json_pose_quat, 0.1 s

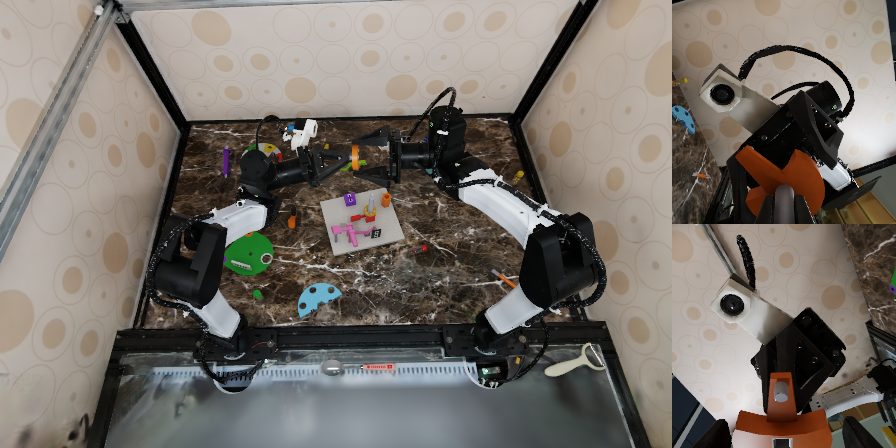R 335 -2 315, 6 99 -10, -45 -6 -89, 72. L 336 32 311, 16 -97 17, -31 11 95, 11. Camera -150 43 923, 47 1 -88, -2 -100 -2
{"right": {"position": [0.335, -0.002, 0.315], "rotation": [0.657, -0.716, 0.194, 0.133], "gripper": 0.072}, "left": {"position": [0.336, 0.032, 0.311], "rotation": [0.744, 0.644, -0.041, 0.170], "gripper": 0.011}}

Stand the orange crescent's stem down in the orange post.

{"right": {"position": [0.335, 0.001, 0.316], "rotation": [0.661, -0.715, 0.190, 0.130], "gripper": 0.071}, "left": {"position": [0.336, 0.031, 0.312], "rotation": [0.744, 0.644, -0.041, 0.171], "gripper": 0.000}}
